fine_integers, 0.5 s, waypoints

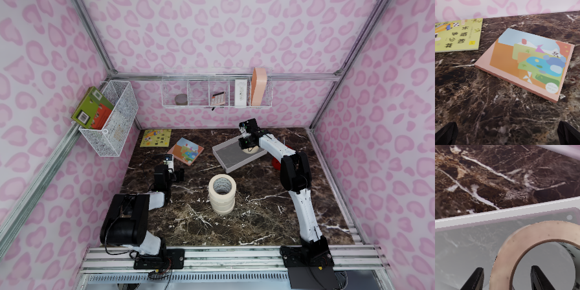R 574 -98 43, 51 18 -84, 34 -94 0, 43. L 398 292 74, 89 -1 -46, -4 -100 -6, 92. Camera -106 63 879, 63 0 -78, -1 -100 -1
57447,-9833,4324,-28804,-5046,-8534,4305,39823,29215,7375,-26613,1020,-16146,9220

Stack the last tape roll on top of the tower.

57476,-9645,3458,-28784,-5025,-8464,3842,39830,29212,7395,-26609,1020,-16155,9220
